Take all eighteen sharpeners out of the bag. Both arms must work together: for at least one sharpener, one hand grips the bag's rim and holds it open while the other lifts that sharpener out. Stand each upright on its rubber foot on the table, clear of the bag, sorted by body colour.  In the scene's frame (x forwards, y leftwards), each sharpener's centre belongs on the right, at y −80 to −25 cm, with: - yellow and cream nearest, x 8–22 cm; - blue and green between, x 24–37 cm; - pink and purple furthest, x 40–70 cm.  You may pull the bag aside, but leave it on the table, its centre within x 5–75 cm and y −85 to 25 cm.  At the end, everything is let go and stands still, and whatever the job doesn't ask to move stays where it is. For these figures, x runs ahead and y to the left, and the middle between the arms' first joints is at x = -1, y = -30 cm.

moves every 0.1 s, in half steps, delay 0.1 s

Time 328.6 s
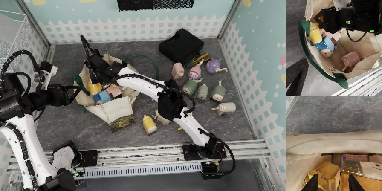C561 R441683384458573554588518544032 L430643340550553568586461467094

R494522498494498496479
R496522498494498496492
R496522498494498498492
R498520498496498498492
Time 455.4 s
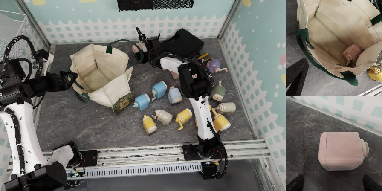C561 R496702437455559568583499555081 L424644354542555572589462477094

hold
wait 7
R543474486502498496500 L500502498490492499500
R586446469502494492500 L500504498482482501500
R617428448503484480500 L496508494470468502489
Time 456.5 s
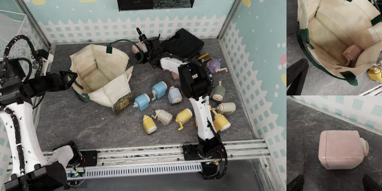C561 R498702435456560567583499556081 L424643354542555572590462477094

R631406447508474472500 L491516489460458504489
R607404420502468472500 L483528487452444505484
R572422386491462473500 L477536487445434509490
R534438356481464481500 L475546481441428511486
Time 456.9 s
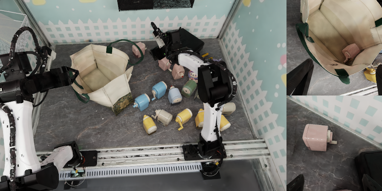C561 R519684429458560568580488559081 L427642354531566568592462494077

R507444340476466491500 L469548478441424513491
R497450332472474498506 L466546470441422513486
R492454329468480504506 L464542464443424515490
R488458325465484508506 L460540462451428515486
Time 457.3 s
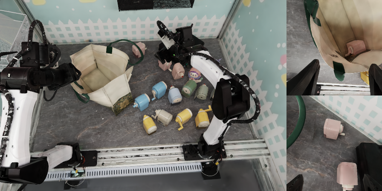C561 R523668408452564561571488569085 L429645353513583554591468527060

R490460325465488512500 L460542460455434518491
R496464325463490514500 L460550466465448518492
R498466328463492514500 L463554478473460517500
R499460332465490512505 L467542482483472513500
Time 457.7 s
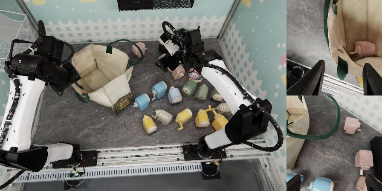C561 R522654384445564553568497573089 L427650350497592539582479554047

R501458334467490512505 L473532482487482511500
R503482382472492506500 L479522485491488512500
R502502432478496503500 L481518487491490512500
R500516472482498499500 L481518487491492510500
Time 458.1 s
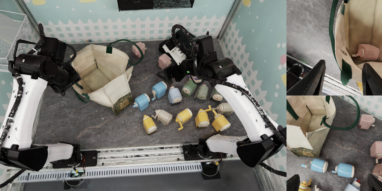C561 R522644363439564547565507576094 L426652349494593536578482560046

R497522486484498497500 L483516487491494510500
R495518490486496499500 L485514487494494508500
R494516492488496499500 L489508489494496506500
R492512494492496500500 L492504492496498504500
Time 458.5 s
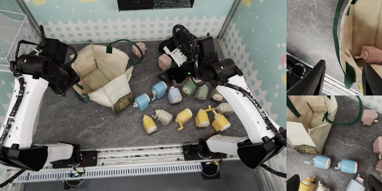C561 R522646361439566544565510575094 L424654349490593534577486562046

R494504496 L496500496
R496498498
R498496500
hold
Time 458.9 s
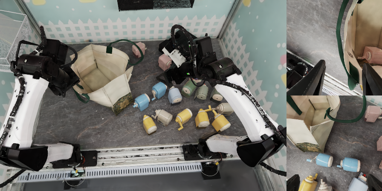C561 R522647360439567541564512575094 L423654348488594532577488563046

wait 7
L502520508
L499544516
L499562522502500500494
L499564526504502498494
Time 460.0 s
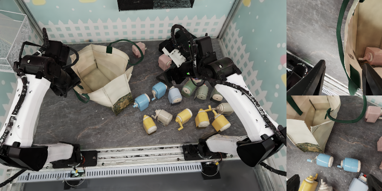C561 R522647360438567541564513576094 L424659348488595530577490563045

L496548530508500498495
L496538530510500497500
L498530528510502497495
L499528522508502496500
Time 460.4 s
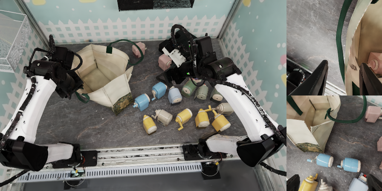C561 R522647360438567541564513576094 L423668351487595529577491563038

L499516516508502498463
L501508510506502498465
L502502506506502498486
hold
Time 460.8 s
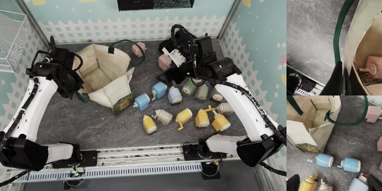C561 R522647360438567541564513576094 L423670353488594531577489563003

hold
hold
hold
L498504502
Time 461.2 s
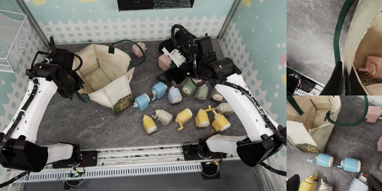C561 R522647360438567541564513576094 L423670353489594532577488563003

L498504502
hold
hold
hold
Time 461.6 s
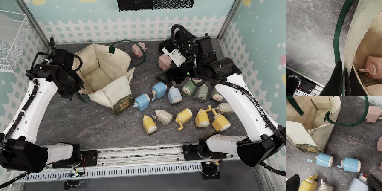C561 R522647360438567541564513576094 L423671353489594533577487562003

L496500498504490496498
L494500492508480492498
L495498488511468489498
L497496488513458489498
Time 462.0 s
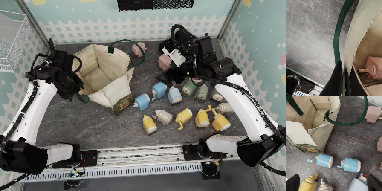C561 R522646360438567541564513576094 L423671352489594533575486564003

L498496494510450493498
L498496500508444496498
L496494504508444500498
L492494506506444502498
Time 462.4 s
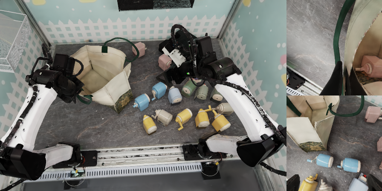C561 R522646360438567541564513576094 L424671349488593534562480576003

L488494507506454504498
L484492507504466504498
L482492505504476506498
L482492505502482506498
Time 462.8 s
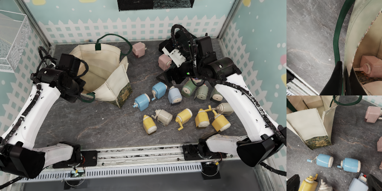C561 R522646360438567541564513576094 L425672349484593533550478584003

L484492503502486508498
L484494503500488508498
L486494501500490508498
L486496499500492508498
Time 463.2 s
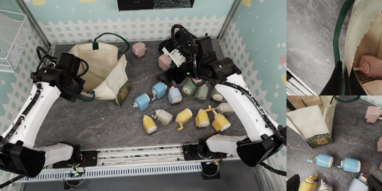C561 R522646360438567541564513576094 L425671350483593533546478586003

L488498499500496506498
L490498499500498506498
L492498502
L494498502
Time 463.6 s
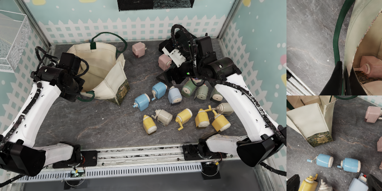C561 R522646360438567541564513576094 L424671350481593532544479587003

L494496504
L496496504
L498498504
hold
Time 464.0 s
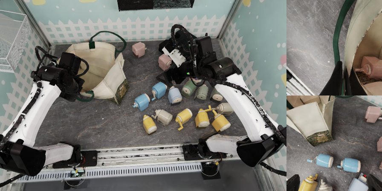C561 R522646360438567541564513576094 L423671350479593532544480588003

hold
hold
hold
hold
L502500502502502498540
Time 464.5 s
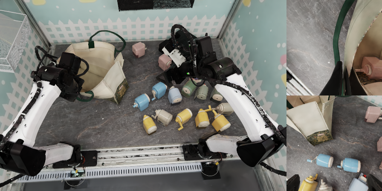C561 R522646360438567541564513576094 L423671350478592532544480588003

L502500502502502498540
L510504497498502494529
L519508489495504490505
L519510489495504488500
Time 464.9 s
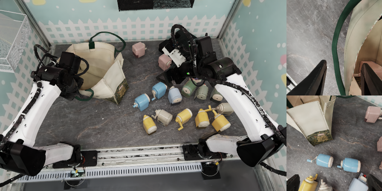C561 R522646360438567541564513576094 L421670351473590535544479587044

L517510489495504488500
L517508489495504490500
L515506489494504492500
L513480485496502494500
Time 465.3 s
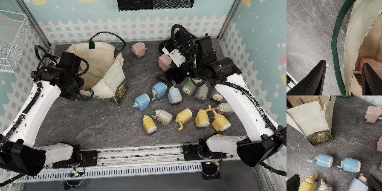C561 R522646360438567541564513576094 L422670351477591534544479587045

L511456481
L513416475
L518392471
L524410493494498492500
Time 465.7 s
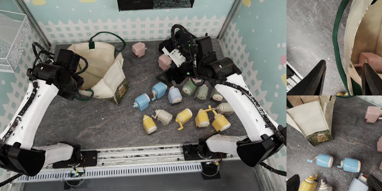C561 R522646360438567541564513576094 L425662349480592534545477586045

L527444518483496485500
L539496548471496472500
L550528569468498460500
L558556575463496448511
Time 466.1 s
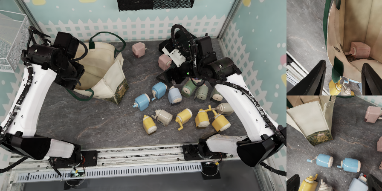C561 R522646360438567541564513576094 L430652352486594531544477587045

L566566580461496440511
L572580570457496438518
L577588560457498438513
L581592551455500437519
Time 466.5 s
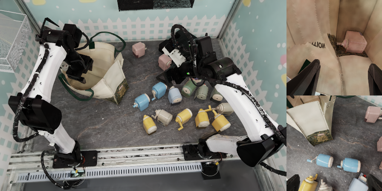C561 R522646360438567541564513576094 L438666367513599507534489593064

L585592551458502436512
L581586551461502438518
L576580546465502442513
L564560538475500451511
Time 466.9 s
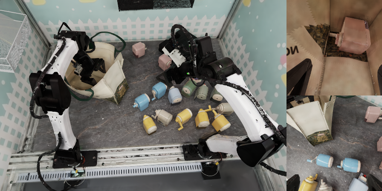C561 R522646360438567541564513576094 L449684375540590483533503594087

L552544529480498459500
L535518514490498471500
L519500511495498482500
L510492507499498488500
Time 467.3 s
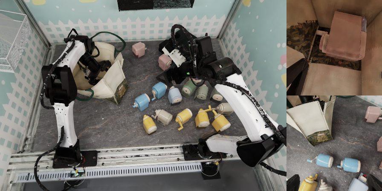C561 R522646360438567541564513576094 L455692378554580474535507594094

L506494506498498492500
L504498502496498494500
L502500502496498496500
L500502502496498496500
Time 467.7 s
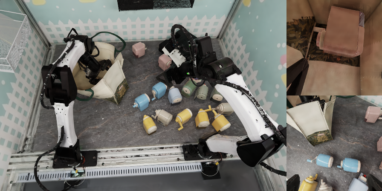C561 R522646360438567541564513576094 L456691379557578475535505594094

hold
L500502496
L500500496
hold
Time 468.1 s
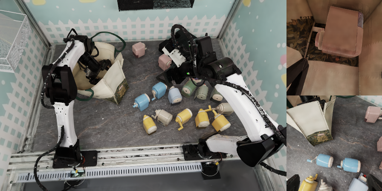C561 R522646360438567541564513576094 L456692379558577474534506594094

hold
hold
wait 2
L502502494502512492500
L505506488507522484500
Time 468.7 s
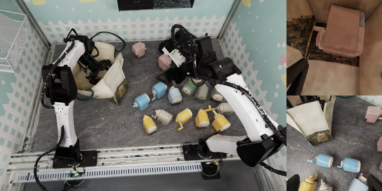C561 R522646360438567541564513576094 L456691379559577474534506594094

L517526479507526482500
L530542470507526482500
L540552468505520486500
L545554476507512490500
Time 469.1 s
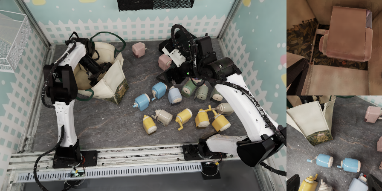C561 R522646360438567541564513576094 L457695376561572468544502590094

L547542489508506494500
L540532494510502497500
L526514503510500497500
L516502507510498499500
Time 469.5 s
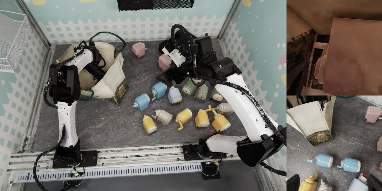C561 R522646360438567541564513576094 L463704372561571465548502587094

L510492509508498498460
L508490504508498498460
L506490500506498498460
L506490500506500498460
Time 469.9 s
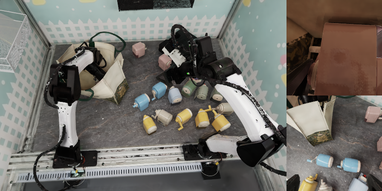C561 R522646360438567541564513576094 L464704373562571466548500588077

L506490500504500498460
L506490500
L504490500
L504490500
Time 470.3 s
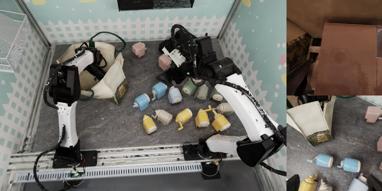C561 R522646360438567541564513576094 L464704373562571467548499588077

L502492498
L500494498
L500496498
L500496498
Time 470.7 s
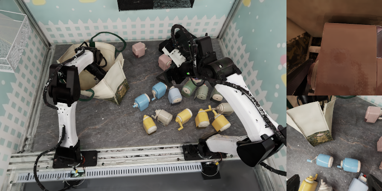C561 R522646360438567541564513576094 L465704373562572468548498588077

hold
hold
hold
hold
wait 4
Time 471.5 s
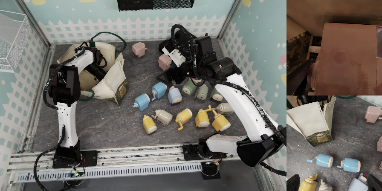C561 R522646360438567541564513576094 L465703373562571467548498588077

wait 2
L494480504
L488462503502500502490
L471436508510500507490
L459420510515502511490
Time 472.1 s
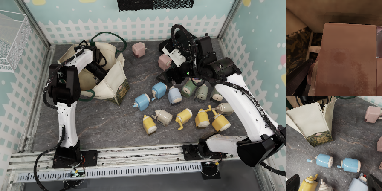C561 R522646360438567541564513576094 L465700373562571468548498588077

L437412515527502522490
L421416522536504530490
L407420523546502541490
L398420528551502547490
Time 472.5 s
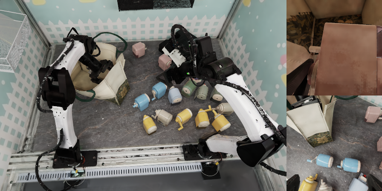C561 R522646360438567541564513576094 L458684376558579480548487586077

L396410526557500553490
L398400526561498553490
L417392515561496550490
L431386508562496546490
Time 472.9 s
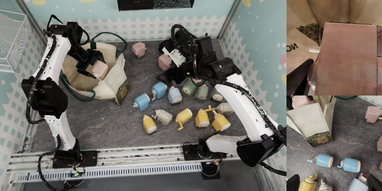C561 R522646360438567541564513576094 L447667377542591504552472581077

L462392496556500535490
L485398489553502527490
L496438500537504520490
L493472518523500515490
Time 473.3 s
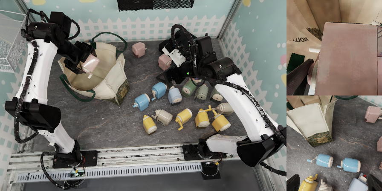C561 R522646360438567541564513576094 L443648371531591527557459571077

L484500535513496513490
L484510543509496513490
L484510543509496511490
L486508543511496511490
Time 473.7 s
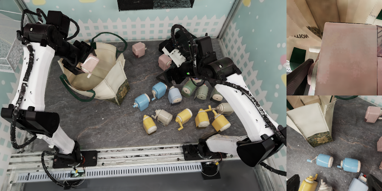C561 R522646360438567541564513576094 L443645369530590530558458569077

L488508541510496509490
L492504534510498507490
L495500524508500502490
L499496514506500500490
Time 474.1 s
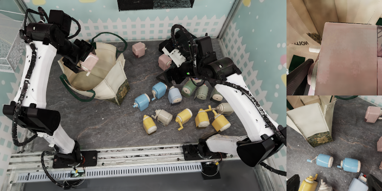C561 R522646360438567541564513576094 L442647373526591533559458569077

L500496506
hold
hold
hold
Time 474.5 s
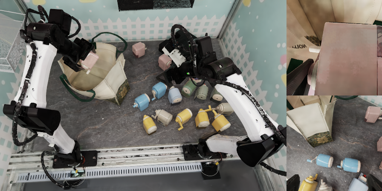C561 R522646360438567541564513576094 L442646374526590535559457568077

L502500496
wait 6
L509480474501494488490
L519458453503488474490
L527444411500480460490
L535434380499474448490
L536456358487470445490
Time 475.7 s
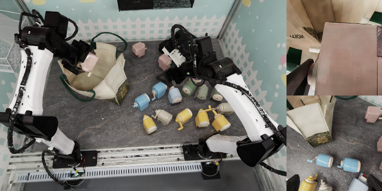C561 R522646360438567541564513576094 L444642367533587537551451571077

L536484350475468443490
L532528356459466450490
L528560361448466455490
L521584371442466463490
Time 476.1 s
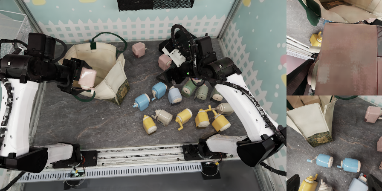C561 R522646360438567541564513576094 L448641343547580536526448581077

L517596377438466468490
L514604385435468472490
L512610393433468474490
L514602425435468476490
